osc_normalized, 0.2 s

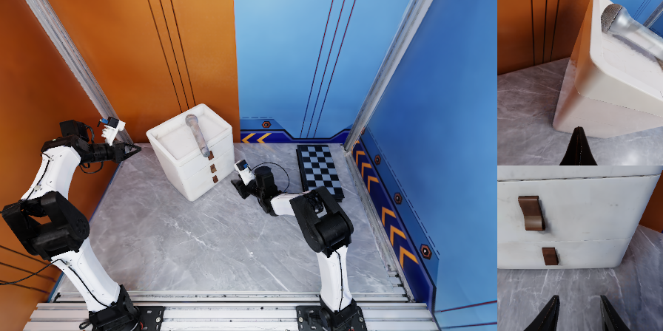R 473 -11 80, 64 67 -36, 72 -70 -1, 41. L 495 350 241, 59 -66 -47, -58 -75 33, 0. Camera -58 -63 795, 65 0 -76, 0 -100 -1

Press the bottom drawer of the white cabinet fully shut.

[0.000, 0.000, 0.000, 0.000, 0.000, 0.000, 0.12, 0.226, 0.106, -0.182, -0.138, -0.040, -0.064, 0.99]
